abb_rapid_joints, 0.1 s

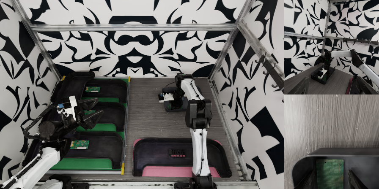R joints 3 147 132 -76 -12 -91, 485 -247 25, -4 21 -98, 100 5 -3, 55. L joints -8 59 26 61 48 -30, 267 133 348, 47 -84 28, -88 -43 17, 72. Camera -104 -43 911, 61 -1 -79, -1 -100 1
T_ROB_R: MoveAbsJ [3.2,147.3,131.8,-76.5,-12.1,-90.6], vmax, fine, tool0;
T_ROB_R: g_MoveTo 54.9;
T_ROB_L: MoveAbsJ [-7.7,59.4,26.1,60.7,48.4,-30.2], vmax, fine, tool0;
T_ROB_L: g_MoveTo 72.2;

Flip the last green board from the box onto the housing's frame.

T_ROB_R: MoveAbsJ [3.2,146.6,131.3,-76.6,-11.9,-90.6], vmax, fine, tool0;
T_ROB_R: g_MoveTo 54.2;
T_ROB_L: g_MoveTo 71.6;
